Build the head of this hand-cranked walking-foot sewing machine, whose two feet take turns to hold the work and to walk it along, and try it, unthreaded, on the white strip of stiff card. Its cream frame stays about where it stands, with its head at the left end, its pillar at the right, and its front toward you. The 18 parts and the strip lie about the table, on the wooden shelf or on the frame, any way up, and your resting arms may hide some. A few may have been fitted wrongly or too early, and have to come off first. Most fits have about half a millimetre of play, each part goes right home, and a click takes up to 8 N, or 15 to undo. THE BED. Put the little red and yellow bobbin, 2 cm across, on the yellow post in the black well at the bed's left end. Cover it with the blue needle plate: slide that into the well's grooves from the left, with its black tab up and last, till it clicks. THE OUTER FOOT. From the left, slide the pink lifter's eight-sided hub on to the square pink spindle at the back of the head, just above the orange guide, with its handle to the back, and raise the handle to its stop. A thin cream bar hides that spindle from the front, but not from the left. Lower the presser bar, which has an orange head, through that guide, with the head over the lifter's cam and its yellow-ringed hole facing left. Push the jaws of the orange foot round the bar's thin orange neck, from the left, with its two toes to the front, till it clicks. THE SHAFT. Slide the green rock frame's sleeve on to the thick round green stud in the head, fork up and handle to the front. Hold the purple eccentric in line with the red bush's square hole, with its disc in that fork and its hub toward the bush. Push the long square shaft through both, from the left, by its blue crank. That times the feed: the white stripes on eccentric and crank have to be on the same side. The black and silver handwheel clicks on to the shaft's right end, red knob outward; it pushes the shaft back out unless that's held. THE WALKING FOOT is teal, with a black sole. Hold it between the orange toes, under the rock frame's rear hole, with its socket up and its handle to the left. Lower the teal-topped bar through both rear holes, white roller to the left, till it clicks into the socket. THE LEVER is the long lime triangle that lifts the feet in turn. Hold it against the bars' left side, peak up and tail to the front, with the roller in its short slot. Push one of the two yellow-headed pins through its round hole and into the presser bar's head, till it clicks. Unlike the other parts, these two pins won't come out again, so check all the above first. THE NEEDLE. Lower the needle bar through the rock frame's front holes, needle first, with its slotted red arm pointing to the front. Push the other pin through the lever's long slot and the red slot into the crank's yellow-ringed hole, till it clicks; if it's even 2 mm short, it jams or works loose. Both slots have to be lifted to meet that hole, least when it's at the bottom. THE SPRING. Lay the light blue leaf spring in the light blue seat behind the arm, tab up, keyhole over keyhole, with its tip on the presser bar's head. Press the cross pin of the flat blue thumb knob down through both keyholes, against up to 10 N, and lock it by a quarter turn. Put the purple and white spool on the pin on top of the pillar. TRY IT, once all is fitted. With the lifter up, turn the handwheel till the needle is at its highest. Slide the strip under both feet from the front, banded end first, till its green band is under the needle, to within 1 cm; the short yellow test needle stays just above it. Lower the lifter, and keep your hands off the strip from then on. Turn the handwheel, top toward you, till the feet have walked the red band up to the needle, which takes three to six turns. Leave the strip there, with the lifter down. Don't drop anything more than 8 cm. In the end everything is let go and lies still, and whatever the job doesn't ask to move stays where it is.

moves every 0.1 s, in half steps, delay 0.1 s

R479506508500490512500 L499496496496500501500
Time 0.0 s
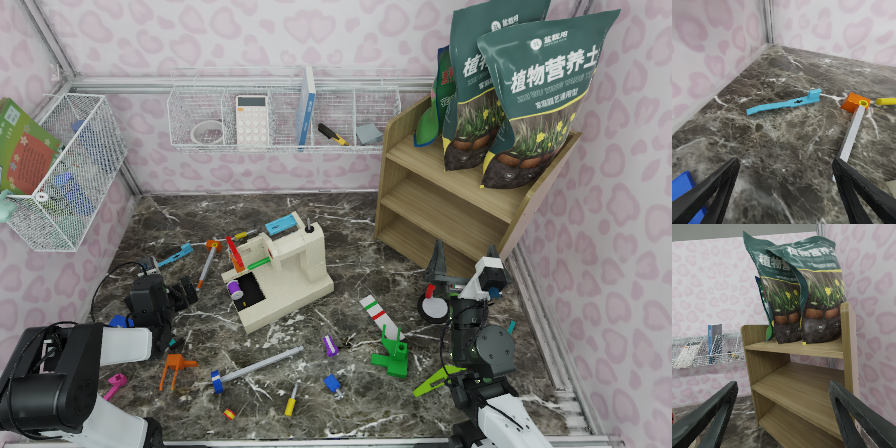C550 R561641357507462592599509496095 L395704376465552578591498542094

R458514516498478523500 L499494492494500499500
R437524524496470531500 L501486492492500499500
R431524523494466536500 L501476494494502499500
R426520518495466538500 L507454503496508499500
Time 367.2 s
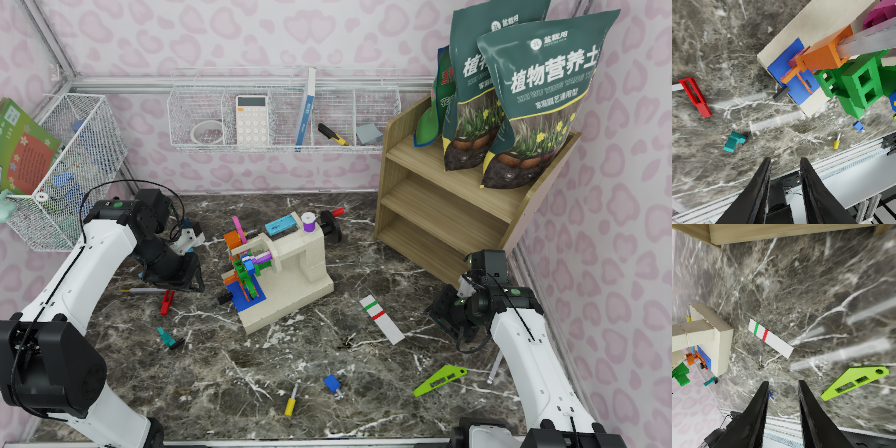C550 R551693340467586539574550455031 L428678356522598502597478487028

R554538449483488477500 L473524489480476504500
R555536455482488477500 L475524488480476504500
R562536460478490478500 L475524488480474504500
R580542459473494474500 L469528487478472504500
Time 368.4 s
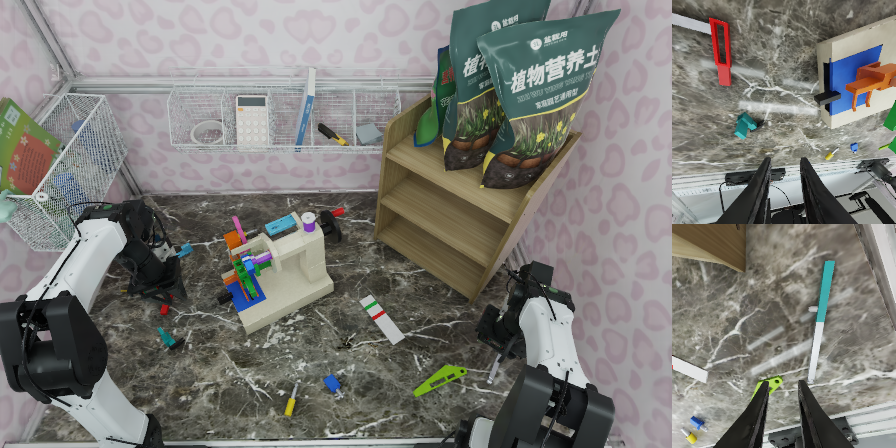C550 R584706331495598518584514448031 L414688356520597489595484528028

R555522490474498493500 L465534474472466505500
R549520491477498494500 L462536472469462506500
R535514493481498497500 L471530477474472505500
R519512490486496501500 L471530473472472505500
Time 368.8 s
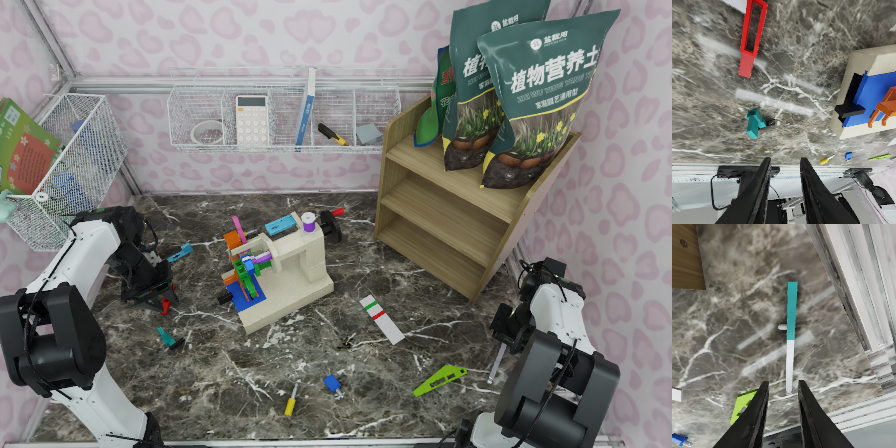C550 R594709331500600510584505446031 L408693354521596483589489545028

R504506489490496502500 L475526472474474505500
R501504492490496502500 L473526473474474505500
R499504492491496504500 L479522473476480504500
R499504492491496504500 L485518474478482504500
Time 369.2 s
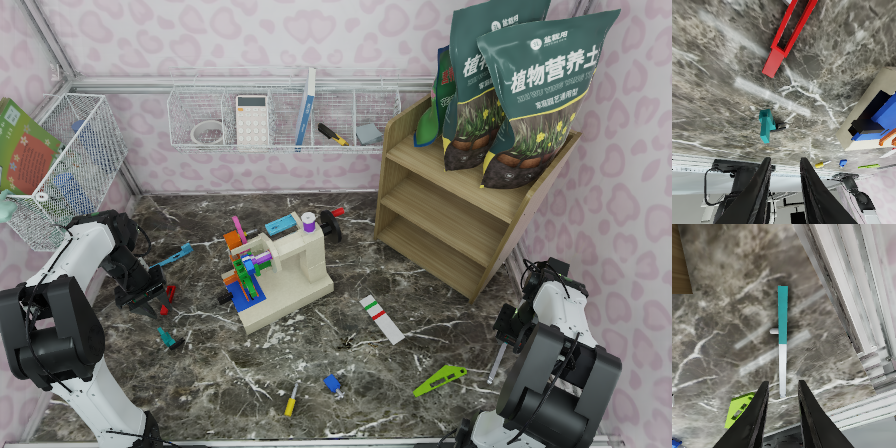C550 R596709330501600508584503446031 L403697353522595478582494557028

R496504491491498504500 L487514476480486502500
R494504489492498503500 L487514474480486502500
R494502491 L487516472480486500500
R495500495 L489516472480488500500
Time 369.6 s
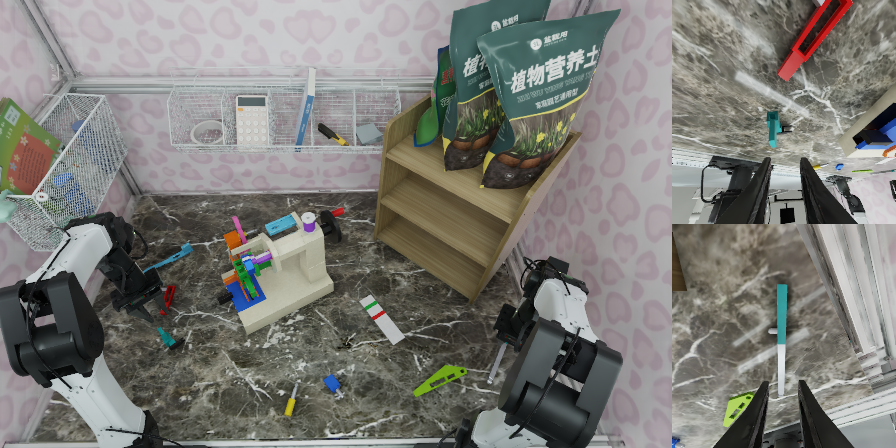C550 R596710330500600505585502447031 L400699352522594476578498563028

L489514474480488500500
L491512475482490499500
L496508476484494499500
L500504478486496501500
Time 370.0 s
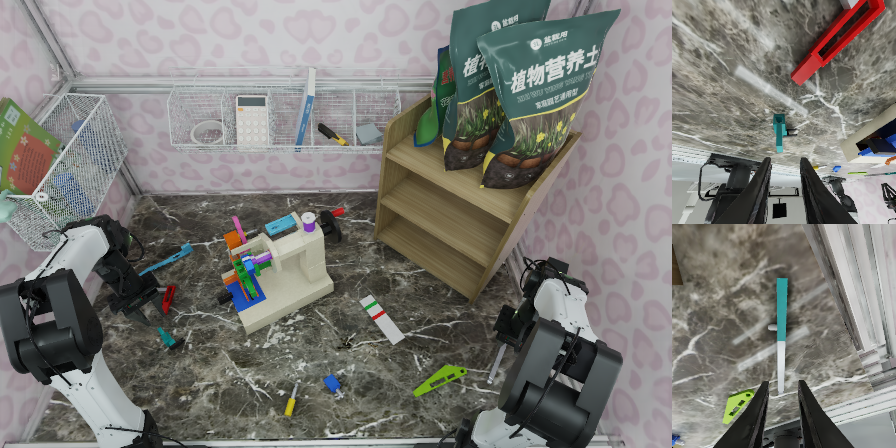C550 R595710329500600504585502448031 L398701351523594474574500567028

L502502479486498501500
L502502479487498498500
L503502481487498498500
L505502481487500498500
